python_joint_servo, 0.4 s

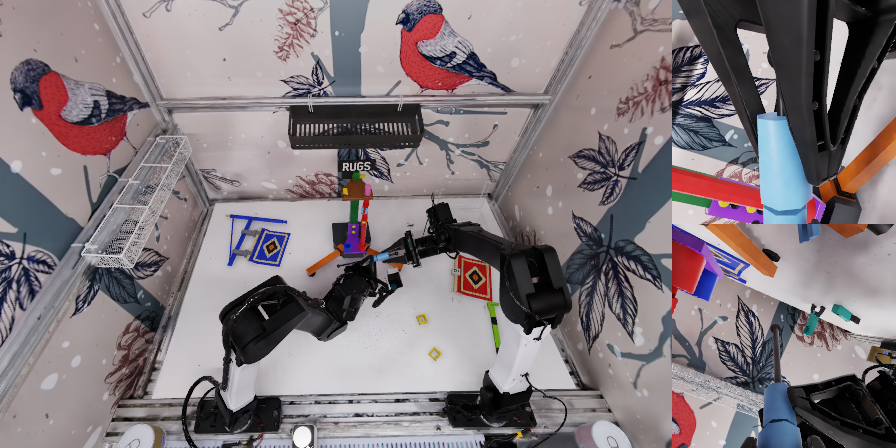R joints 11 110 75 -33 -64 90, 368 -83 146, 0 92 -39, -91 -16 -38, 20. L joints -52 111 45 56 -25 58, 357 -39 136, 89 -44 -16, -33 -36 -87, 16. Camera -126 65 876, 65 -1 -76, -2 -100 -1
right.servo_j([0.187, 1.923, 1.306, -0.570, -1.124, 1.567])
right.gripper.move(0.020)
left.servo_j([-0.904, 1.941, 0.783, 0.980, -0.443, 1.005])
left.gripper.move(0.016)

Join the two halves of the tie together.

right.servo_j([0.190, 1.912, 1.267, -0.493, -1.167, 1.873])
right.gripper.move(0.000)
left.servo_j([-0.898, 1.940, 0.783, 0.981, -0.425, 1.011])
left.gripper.move(0.000)
